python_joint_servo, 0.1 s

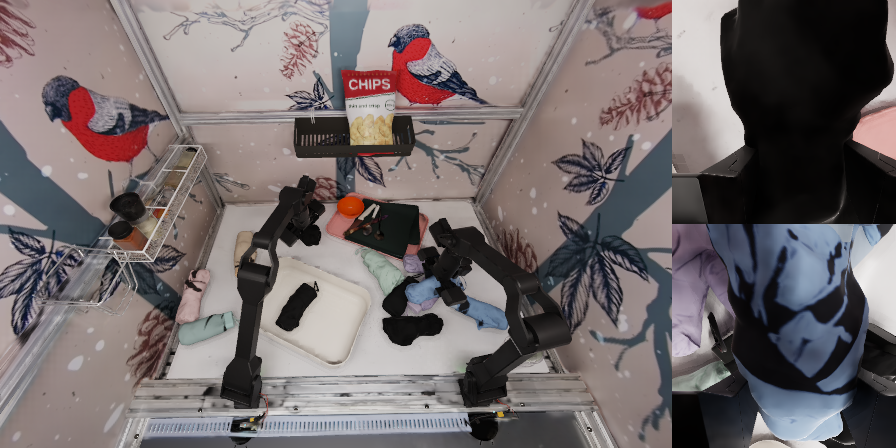R joints 11 93 69 -66 -5 85, 276 -236 92, -2 9 -100, -96 -27 -1, 39. L joints -16 133 125 -65 -6 -65, 502 181 102, 29 2 -96, 74 -64 21, 39. Camera -131 62 875, 65 0 -76, -1 -100 -1
right.servo_j([0.183, 1.631, 1.207, -1.144, -0.092, 1.483])
right.gripper.move(0.039)
left.servo_j([-0.274, 2.325, 2.175, -1.142, -0.098, -1.135])
left.gripper.move(0.039)

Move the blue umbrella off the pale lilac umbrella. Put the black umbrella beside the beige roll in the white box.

right.servo_j([0.022, 1.728, 1.361, -1.232, -0.056, 0.987])
right.gripper.move(0.010)
left.servo_j([-0.263, 2.072, 1.922, -1.148, -0.078, -0.842])
left.gripper.move(0.010)
